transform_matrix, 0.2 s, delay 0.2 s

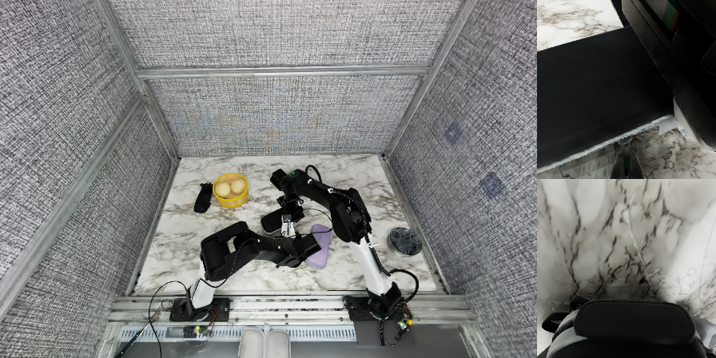R 363 -25 22, 0 1 -100, -89 -45 0, 82. L 277 -2 23, 81 9 -59, 10 -100 -1, 3. Camera -144 50 885, 64 2 -77, 0 -100 -2
right matrix: 0.450 -0.893 -0.001 0.363 -0.893 -0.450 0.007 -0.025 -0.006 -0.002 -1.000 0.022; gripper: 0.082
left matrix: 0.585 0.096 0.806 0.277 0.044 -0.995 0.086 -0.002 0.810 -0.015 -0.586 0.023; gripper: 0.003

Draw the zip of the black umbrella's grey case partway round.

right matrix: 0.454 -0.891 -0.004 0.350 -0.891 -0.454 0.003 -0.019 -0.005 0.002 -1.000 0.035; gripper: 0.070
left matrix: 0.590 0.027 0.807 0.245 0.003 -1.000 0.031 0.033 0.807 -0.016 -0.590 0.034; gripper: 0.000
